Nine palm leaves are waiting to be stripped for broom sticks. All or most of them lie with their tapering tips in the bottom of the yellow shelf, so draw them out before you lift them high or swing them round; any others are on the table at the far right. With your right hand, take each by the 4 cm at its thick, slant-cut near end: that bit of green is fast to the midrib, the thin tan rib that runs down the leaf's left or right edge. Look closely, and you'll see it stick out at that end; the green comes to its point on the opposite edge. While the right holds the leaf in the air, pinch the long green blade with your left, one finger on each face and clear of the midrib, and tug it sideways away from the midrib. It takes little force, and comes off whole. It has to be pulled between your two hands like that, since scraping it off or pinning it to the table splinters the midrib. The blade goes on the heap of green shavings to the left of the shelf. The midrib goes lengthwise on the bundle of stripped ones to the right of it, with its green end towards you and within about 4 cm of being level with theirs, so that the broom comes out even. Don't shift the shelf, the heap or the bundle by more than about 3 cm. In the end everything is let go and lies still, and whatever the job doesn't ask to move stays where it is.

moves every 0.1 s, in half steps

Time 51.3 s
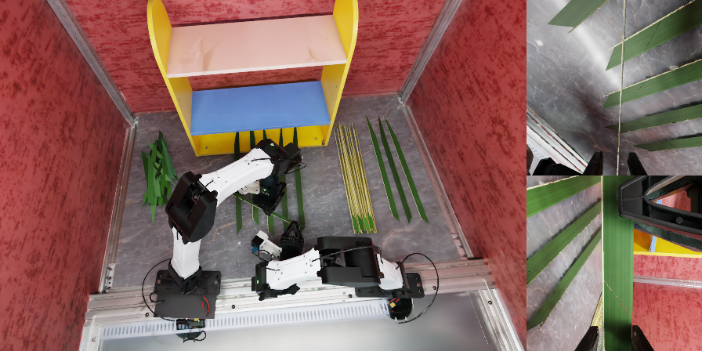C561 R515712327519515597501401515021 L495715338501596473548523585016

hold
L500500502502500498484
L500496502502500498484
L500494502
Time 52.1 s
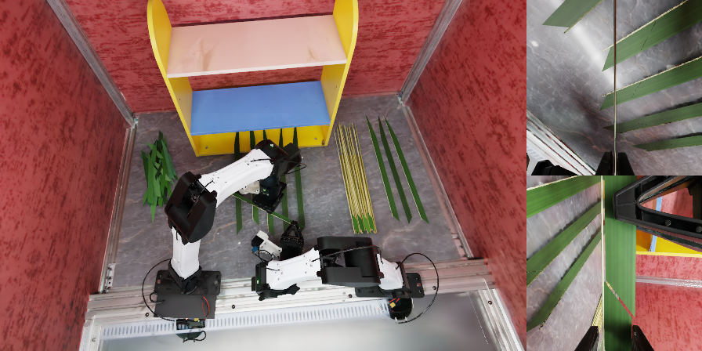C561 R515712327519515597501401515021 L495715338502597474549522585002

L502468504
L501446510
L503428512
L499446506
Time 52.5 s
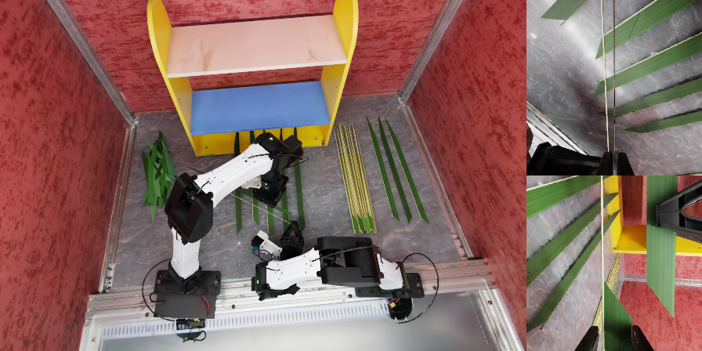C561 R515713327520515597502401515021 L497709340505597477549518585002

L488476495493500507499
L483500488491500509499
L487504493491500509499
L490506495493500507499
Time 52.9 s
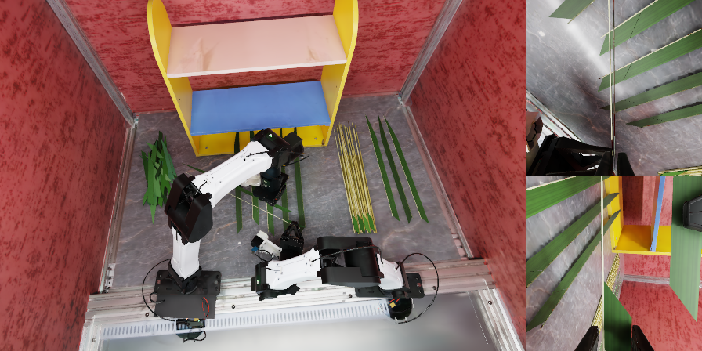C561 R515713327519515597501401515021 L497705340504597477549518585002

L492506497493500505499
L494506499496500504499
L498506502
L500506502
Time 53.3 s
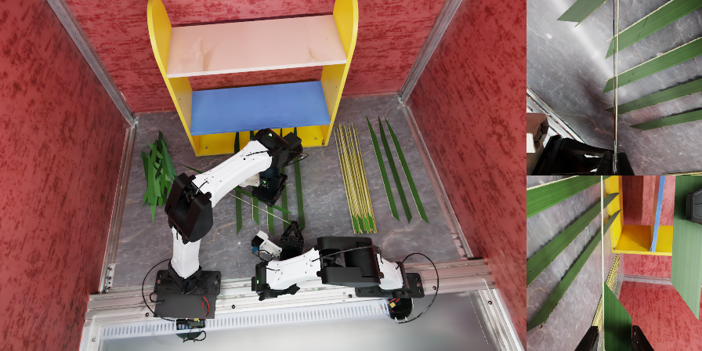C561 R515713327519515597501401515021 L496705340502597475548521585002

L502504500
hold
hold
hold
R514504499499504510490 L482498502502500502499
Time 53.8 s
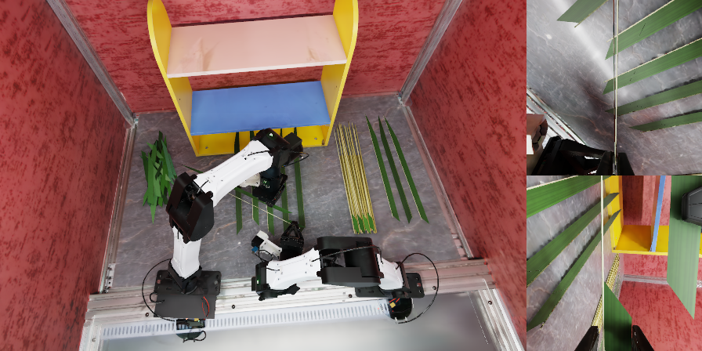C561 R515713327520515597501401515021 L496706340502597474548522585002

R530510497498508520490 L463496504503498506499
R551516495498514536490 L435496508505498511499
R561514494499518552490 L411494505509500513499
R541502496499514548490 L425488503509502511499
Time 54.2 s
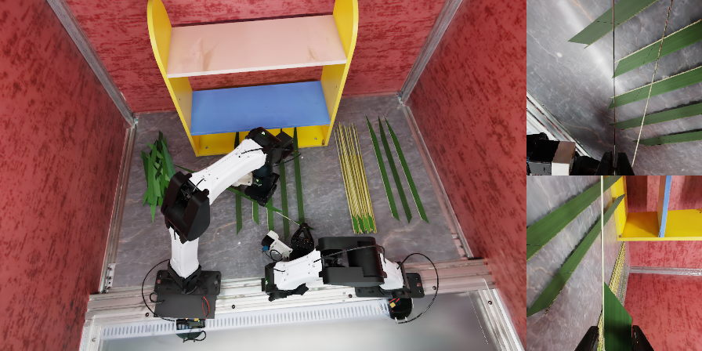C561 R524716327523517596509402515021 L488706341499597474546524586002

R538500498499516554490 L425484505511504509499
R542504498500518560490 L423488507513506511499
R557508497502520564490 L407496507511506513499
R557508497501520568490 L403494511511508515499
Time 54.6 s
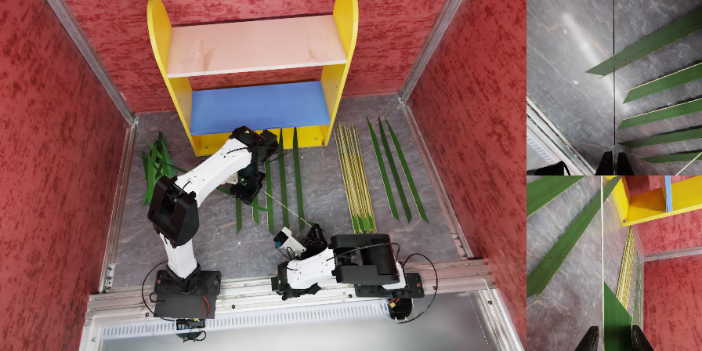C561 R534718327526522594531406513021 L477705342494597477545523586002

R552508501503520571490 L406496511511512513499
R550506503505518573490 L409498509511514513499
R548504507507518573490 L409500507509516513499
R546502506509518571490 L410500511509518513499
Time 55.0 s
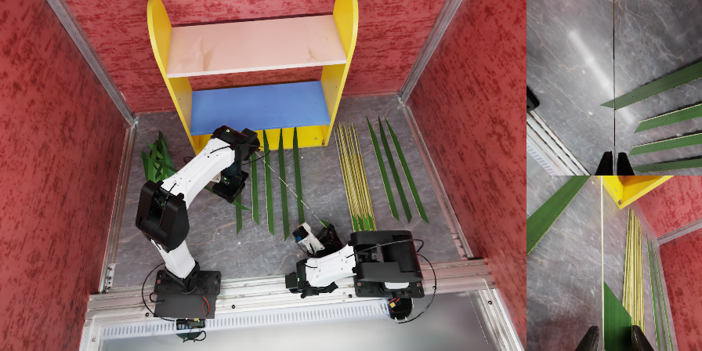C561 R544719327527526593553416508021 L465705343489597478546525585002

R541500510511518571490 L412502514507522511499
R541498512513518572490 L414506514507524511499
R541494516515518570490 L414508516505528511499
R538488520519518568490 L416508518505530511499
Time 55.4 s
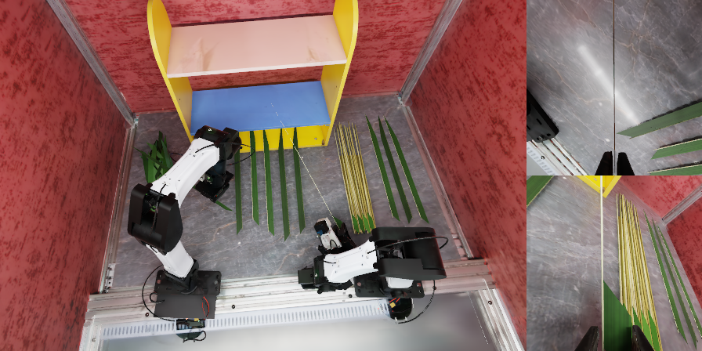C561 R554720328527530591575434499021 L452706345484596477551528581002

R536484526522518566490 L412508520503536510499
R535480532524518565490 L408510519501542512499
R531478535516520562490 L404508521497548512499
R527476537510520557490 L402508521495554514499
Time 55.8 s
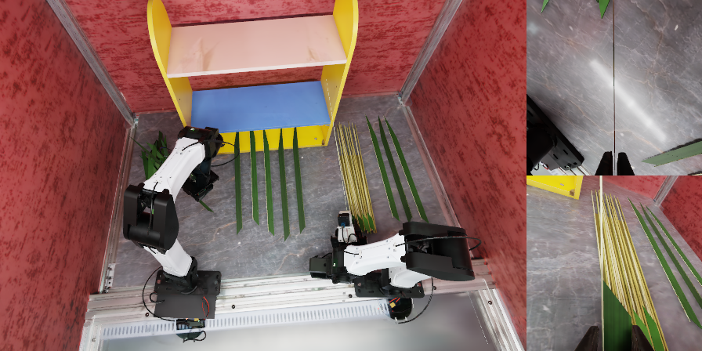C561 R565719332531533589591461483021 L437708347477594476564533570002

R509478529508514541490 L426504517497544512499
R506488523495510532490 L424508515497546514499
R506498521479506526490 L418510516495550514499
R507500515482504522490 L432508515497540512499
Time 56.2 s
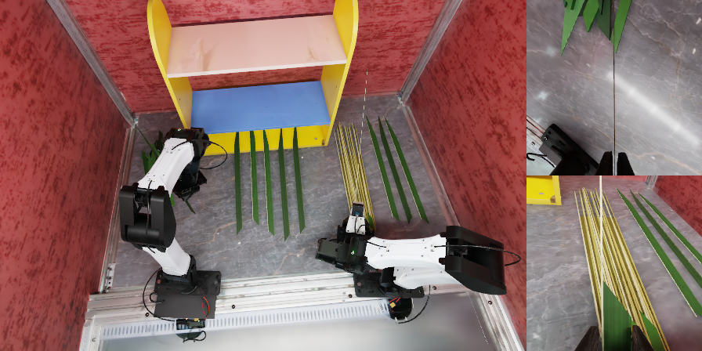C561 R570717336533541585594478474021 L427710349470592475575539554002

R501506510472498521490 L428510517499540514499
R499518506464492521490 L426514519501542514499
R508522503455490524490 L414524520501542514499
R506524499451484525490 L405524523503540514499
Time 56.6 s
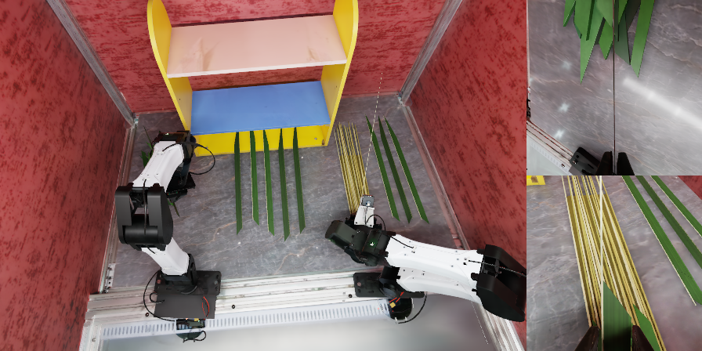C561 R574719338530558575595484474021 L416714350464590475582543538002

R499528494450474521490 L409526527507542513499
R497530490448468519490 L413526530509542513499
R487522491462468514490 L437516528511534513499
R481516490468466515490 L443514531513530513499
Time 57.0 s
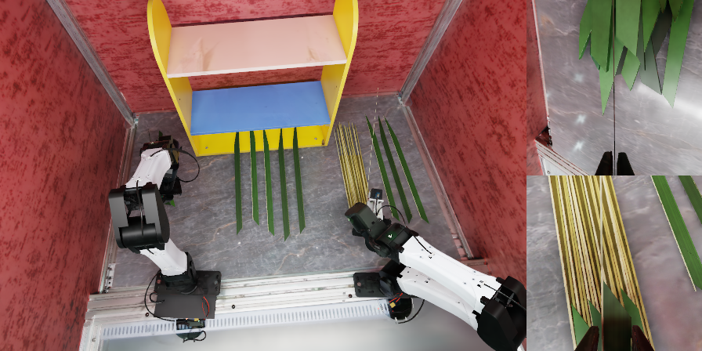C561 R580724337524576561597486480021 L406719350460589478586545526002

R478510494474468516490 L449514531513526511499
R486504499478474516490 L447514527513522511499
R484498502485476515490 L451510525513518511499
R477490506488476515490 L459508524513516511499
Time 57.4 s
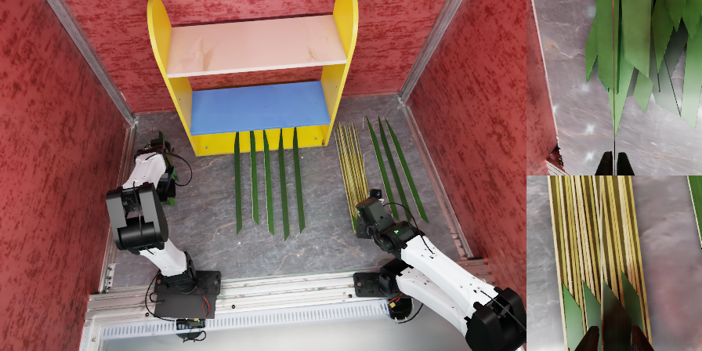C561 R581729335516586549599487491021 L401722352458589483588545517002

R479486510493478513490 L466506523513514511499
R481482514497482512490 L468506519511510511499
R481482514501484512490 L470504519511510511499
R482482516501484510490 L472504517511508511499
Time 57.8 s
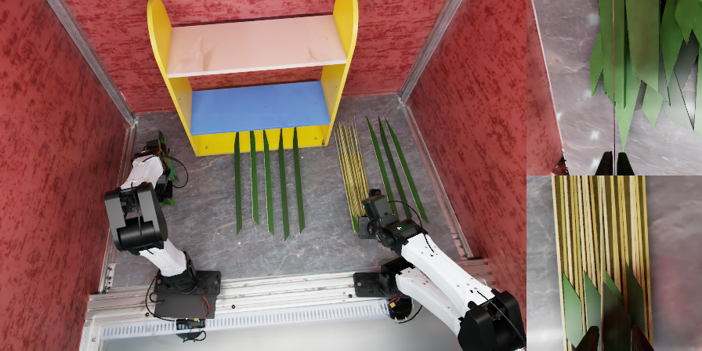C561 R581730333510590542600490498021 L397724353457589487588545512002

R484480517501486510490 L472506515509508509499
R486478519503488510490 L475504514509506509499
R484476521507490509490 L479502514509504509499
R482474522509492509490 L485500513509502509499
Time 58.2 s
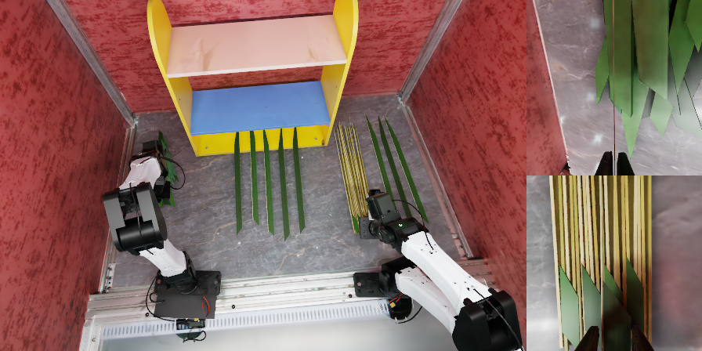C561 R581731333507592538600492502021 L395725354456589488589545510002

R482474522511494507490 L487500511509502509499
R484474525511494507490 L487498509509500509499
R486474525513496507490 L489498509507500509499
R488476523511496507490 L489494509507498507499
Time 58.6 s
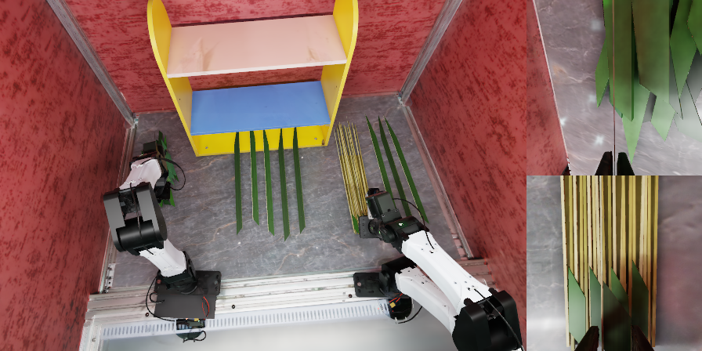C561 R580730334505592540600493504021 L395726354454588489588546510002

R490482517510498505490 L491492509507500507499
R495488514508500503490 L495494506506500505499
R497494508 L498496502
R500498504 L500496502
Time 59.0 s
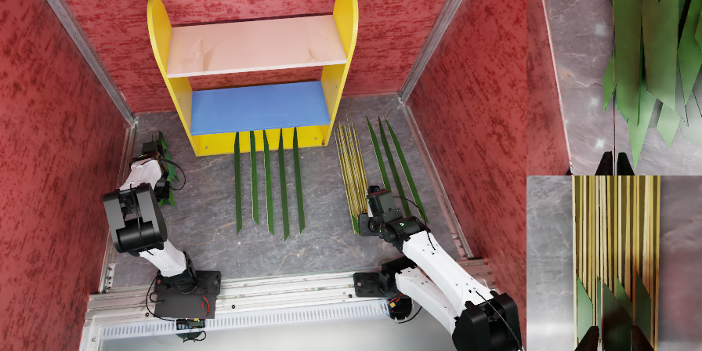C561 R579728336503590543600495504021 L394725355452588492587548511002

hold
hold
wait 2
R502514498488502499490 L502508498496500498499
R502524496478502500490 L502516498492500497499
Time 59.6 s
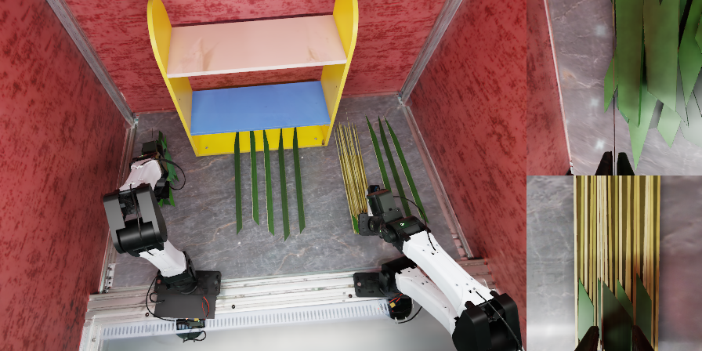C561 R579728336503591542600495504021 L394725355452587492587549511002

R500526498476502500490 L502518498490500497499
R496522498478500502490 L502522498488500497499
R494510499488498503518 L502520498488500499529
R494500501494496503518 L500514500492500499529
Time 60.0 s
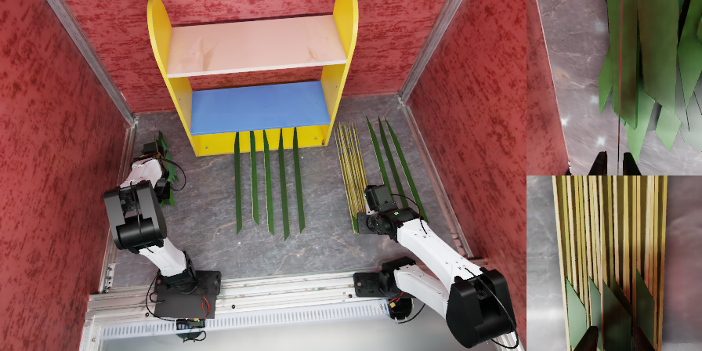C561 R580732336505595531600494502029 L394727355453587489587548510020

R496500500496496502515 L500508502494500499520
L500506502
R498502498 L502506502
L502506502
